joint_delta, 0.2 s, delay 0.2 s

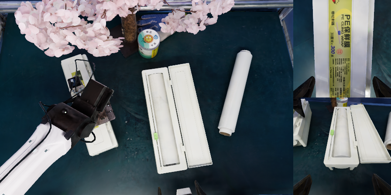R joints 105 86 47 -63 61 103, 91 -82 119, 87 11 -48, 13 -99 1, 96. L joints -30 94 67 -48 -16 -48, 319 173 91, 34 13 -93, 34 -94 -1, 96. Camera 151 3 769, 30 -1 -95, -3 -100 0

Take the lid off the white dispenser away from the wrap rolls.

R500500500500500500501 L500508474530502501501
